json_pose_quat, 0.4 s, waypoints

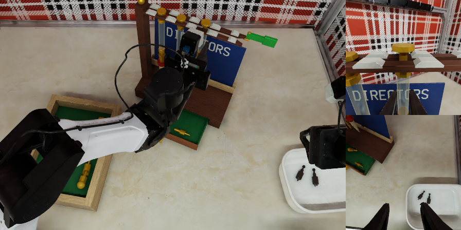R 214 -297 253, 60 7 -80, 8 -100 -3, 42. L 449 -91 242, 89 -44 7, -44 -90 0, 14. Camera -6 0 755, 47 -4 -88, -2 -100 3
{"right": {"position": [0.214, -0.297, 0.253], "rotation": [0.026, -0.948, -0.033, -0.315], "gripper": 0.042}, "left": {"position": [0.449, -0.091, 0.242], "rotation": [0.165, 0.664, -0.157, 0.712], "gripper": 0.014}}

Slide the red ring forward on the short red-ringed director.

{"right": {"rotation": [0.026, -0.948, -0.032, -0.315]}, "left": {"position": [0.449, -0.088, 0.236], "rotation": [0.160, 0.664, -0.153, 0.714], "gripper": 0.000}}
